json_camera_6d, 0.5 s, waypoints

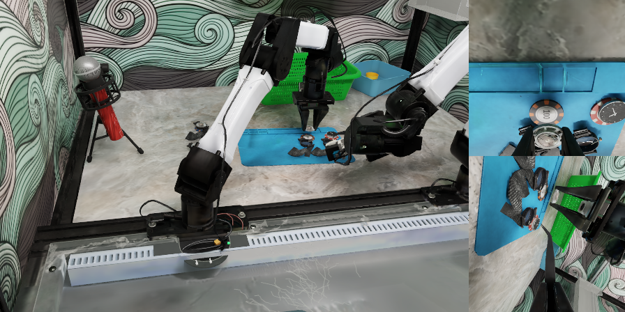R 297 -58 1016, -17 -17 97, -34 -92 -22, 8. L 207 -84 1161, -2 86 50, 100 -2 9, 27. Camera 557, 2 -86 -51
{"right": {"position": [0.297, -0.058, 1.016], "rotation": [-0.927, 0.363, -0.097, -0.336, -0.917, -0.216], "gripper": 0.008}, "left": {"position": [0.207, -0.084, 1.161], "rotation": [-0.086, -0.503, 0.860, 0.996, -0.024, 0.086], "gripper": 0.027}}

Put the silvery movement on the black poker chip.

{"right": {"position": [0.297, -0.058, 1.016], "rotation": [-0.924, 0.371, -0.096, -0.345, -0.914, -0.214], "gripper": 0.000}, "left": {"position": [0.203, -0.062, 1.169], "rotation": [-0.088, -0.500, 0.862, 0.996, -0.020, 0.090], "gripper": 0.022}}
